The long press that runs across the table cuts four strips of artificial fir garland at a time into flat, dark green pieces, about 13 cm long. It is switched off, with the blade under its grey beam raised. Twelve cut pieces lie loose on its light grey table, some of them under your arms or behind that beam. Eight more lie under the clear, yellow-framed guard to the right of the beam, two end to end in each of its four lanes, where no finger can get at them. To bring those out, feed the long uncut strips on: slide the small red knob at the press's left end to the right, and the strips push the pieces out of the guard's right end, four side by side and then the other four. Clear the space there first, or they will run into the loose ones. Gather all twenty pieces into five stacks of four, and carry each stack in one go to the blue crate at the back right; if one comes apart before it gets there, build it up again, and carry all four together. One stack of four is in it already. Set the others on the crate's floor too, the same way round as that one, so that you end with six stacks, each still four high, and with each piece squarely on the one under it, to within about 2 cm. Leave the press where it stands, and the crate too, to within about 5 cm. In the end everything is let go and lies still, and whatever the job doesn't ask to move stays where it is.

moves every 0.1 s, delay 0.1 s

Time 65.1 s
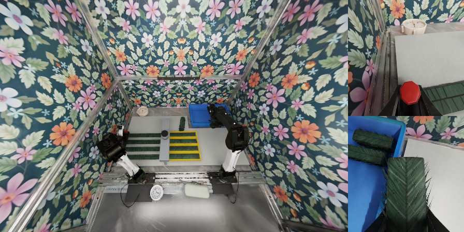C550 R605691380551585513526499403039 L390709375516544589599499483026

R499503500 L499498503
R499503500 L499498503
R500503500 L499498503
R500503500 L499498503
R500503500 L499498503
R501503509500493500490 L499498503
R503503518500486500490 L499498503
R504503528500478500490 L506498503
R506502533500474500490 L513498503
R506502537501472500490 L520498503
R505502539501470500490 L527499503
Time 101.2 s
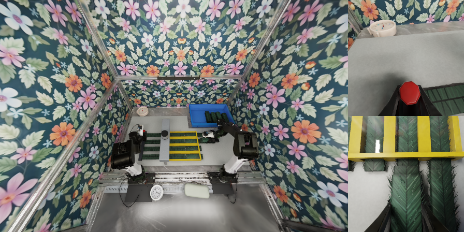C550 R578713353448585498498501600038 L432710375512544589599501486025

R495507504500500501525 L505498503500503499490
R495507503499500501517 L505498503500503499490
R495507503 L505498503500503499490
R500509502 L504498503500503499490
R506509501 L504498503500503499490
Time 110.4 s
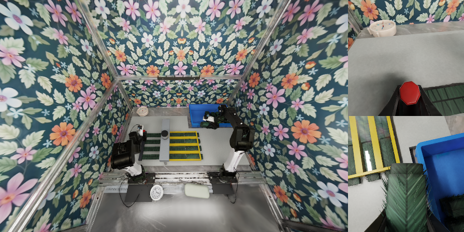C550 R579693380449585511523502597038 L432710375512544589599501486025

R500502532500524500490 L504498503
R500502536500527500490 L505498503500503499490
R499502537500527500490 L505498503500503499490
R499503539500528500490 L505498503500503499490
R500504541501528500490 L504498503500503499490
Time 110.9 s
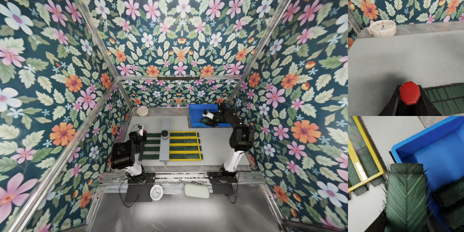C550 R580692391456586526554502584038 L432710375512544589599501486025

R500505541501529500490 L504498503
R500505541501529500490 L505498503500503499490
R501504542501529500490 L512498503500503499490
R501503543502529500490 L518498503500503499490
R502503543502530500490 L524498503
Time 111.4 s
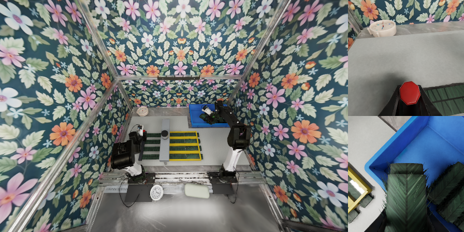C550 R580693402467587537578503562038 L433710375512544589599501486025

R502503542502530500490 L531498503
R502505542503530500490 L533498503
R502507541503530500490 L533498503
R503513540503530499490 L533498503
R503517541503530499490 L533498503
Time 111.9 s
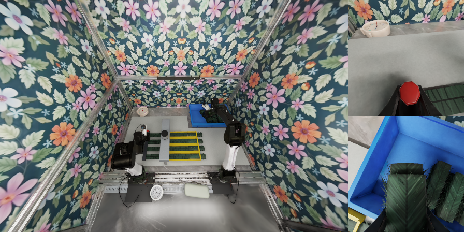C550 R580695413481587545593502536038 L442710375512545589599501486025

R503526539503528499490 L532498503
R503532537503527499490 L532498503
R503538531504522499490 L531498503
R503540528505519499490 L531498503
R502538522505513499490 L530498503
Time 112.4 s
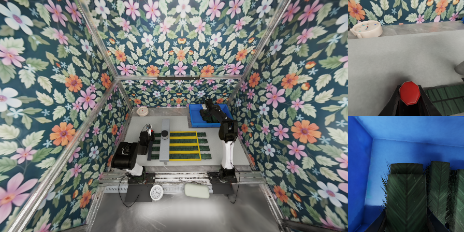C550 R580707423495589546600501509038 L452710375512545589599501486025

R501537517505509499490 L529498503
R500531512504505499490 L522498503
R499528509504504499490 L522498503
R498523510505502499490 L522498503
R498521509504502499490 L522498503
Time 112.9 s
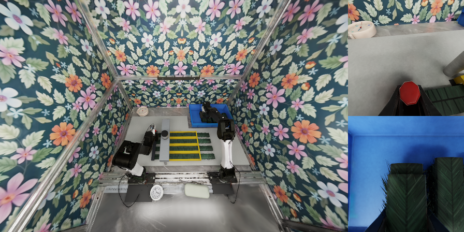C550 R581716425498588548600501502038 L460710375512545589599501486025

R498518509504501499490 L520498503
R498516508503501499490 L518499503
R498515506503501499490 L516499503
R498514505 L514498503
R498515505 L511499503
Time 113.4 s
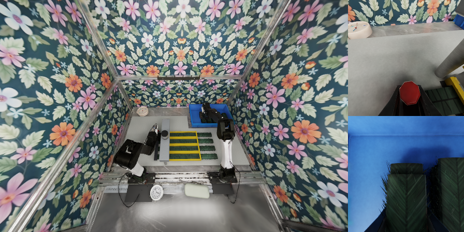C550 R581718426498587549600501502038 L464710375512545589599501486025

R498514505 L509499503
R498513505 L509499503
R498514505 L509498503
R498514504501501499514 L506498503
R498514504501501499510 L504499503
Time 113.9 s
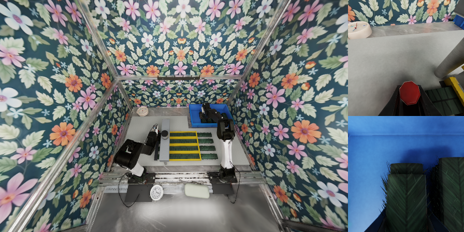C550 R581719426498587549600501502040 L464710375512545589599501486025

R498514504501501499507 L504499503
R498514504 L505499503
R498513503 L505499503
R499509501 L505499503
R500504500 L505499503
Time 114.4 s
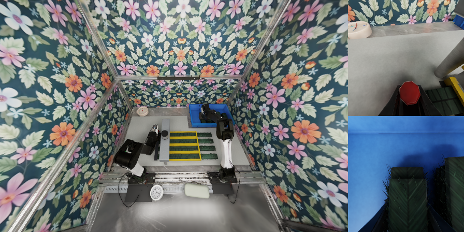C550 R580722427499587550600501501048 L464710375512545589599501486025

L506499503
L506499503501503501490
L506498503
L505498503
L505498503
L505499503
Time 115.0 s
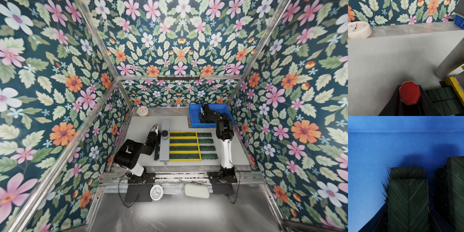C550 R580722427499586550600500501048 L464710375512545589599501486025

L505499503
L505499503
R500485499 L499499503
R500470499 L493499503
R500465499 L493499503501503501490
R500452495501497500500 L494499502501503501526
R499442490502494500500 L497499502501503501526
R499436487503492500500 L498498502501502501518
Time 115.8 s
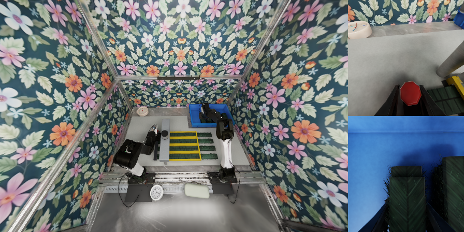C550 R581719425500588547600499501048 L463711375514546588599500484049

R499430481504487501500 L500495502502501501507
R499432474505483502500 L499495502502500501506
R498448475503485502500 L498495502
R501460470502483501500 L494482497
R501468469502481501500 L491468492
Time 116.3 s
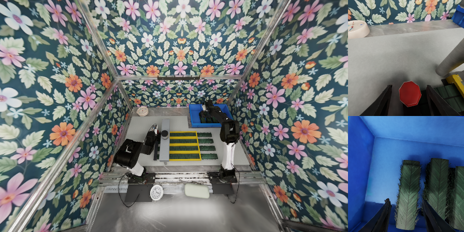C550 R580702418493587549599499516048 L463710375515546588598501483055

R500475471501483501500 L492467492
R499471470503481502515 L485471490
R498469468505478503515 L477485488495500501500
R498472459504475503509 L468493486493500501500
R497472459505473503500 L468492487495502501500
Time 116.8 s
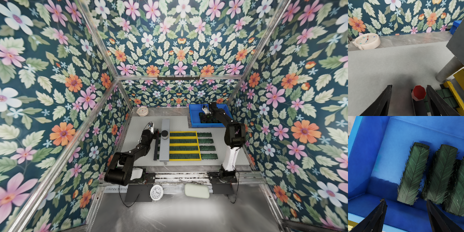C550 R581702403482589542593501536062 L454695373512541591599501486055

R496473459506472503500 L471494489495503501500
R494477457505471503500 L472496489496504500500
R494479455505471503500 L477496490497505500500
R494480454504470503500 L479494492498506500500
R494480453504470503500 L492496494498506500500
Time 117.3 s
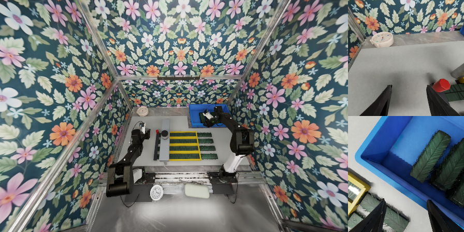C550 R582699387469588536578502562063 L439693371510543590599501488055

R494481452504470504500 L501496496499506499500
R494482450503471504500 L507498497499505499500
R494483448502471504500 L507498497499503499500
R494484447502471504500 L505497498
R493484446502471504500 L504496499
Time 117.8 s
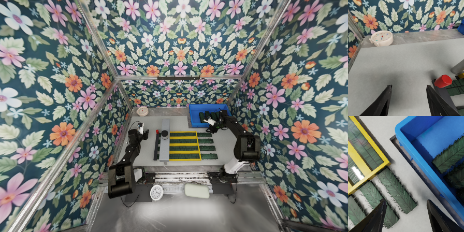C550 R582698371459588526555501584063 L438693370513545588599500485055

R493486445501471505500 L502496500
R493488445501471505500 L502497500
R493493445500471505500
R493497446500473505500
R492494459500479506500
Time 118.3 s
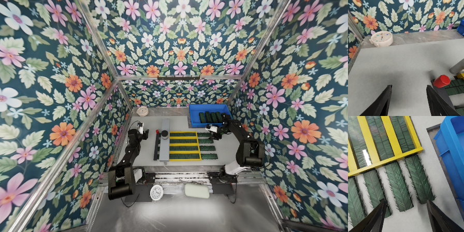C550 R583699354453588511526501597063 L439692370514544588599500485055

R493496465501483506500
R493497471501486506500
R494500471500487506500
R494497476500490506500
R494495480501492505500
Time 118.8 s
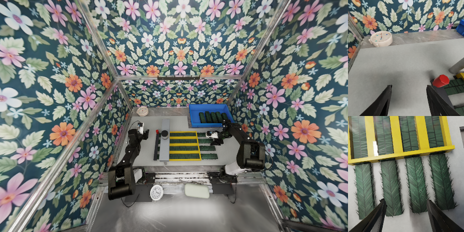C550 R582704345451587502508502600063 L439692370514545588599500484055

R494494482501493505500
R494493484501494505500
R494493486501495505500
R495493486500495505500
R495493487501496505500
